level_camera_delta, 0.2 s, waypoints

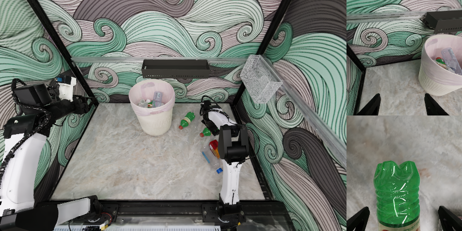R 267 747 517, 38 91 18, 48 -3 -88, 94. L -385 406 442, 19 40 90, 98 -1 -20, 64. Camera 801, 0 76 65, 100 0 0

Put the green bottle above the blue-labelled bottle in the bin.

R504529511502497501500 L500500500500500500501
